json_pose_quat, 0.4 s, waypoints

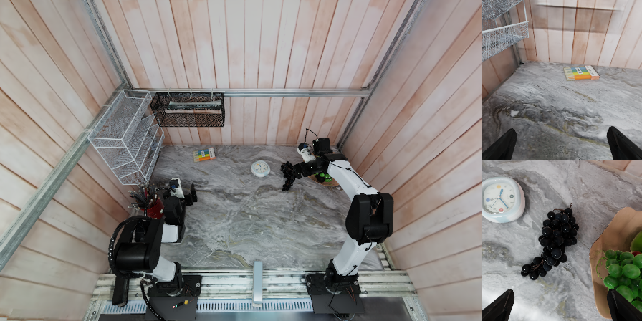R 456 -255 147, 49 17 -85, 36 -93 2, 94. L 380 321 119, 98 9 -20, 10 -99 4, 94. Camera -118 47 909, 64 0 -77, -1 -100 -1
{"right": {"position": [0.456, -0.255, 0.147], "rotation": [0.042, -0.946, -0.177, -0.267], "gripper": 0.094}, "left": {"position": [0.380, 0.321, 0.119], "rotation": [0.018, -0.773, -0.051, -0.632], "gripper": 0.094}}

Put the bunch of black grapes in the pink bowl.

{"right": {"position": [0.452, -0.215, 0.147], "rotation": [-0.009, -0.943, -0.014, -0.333]}}
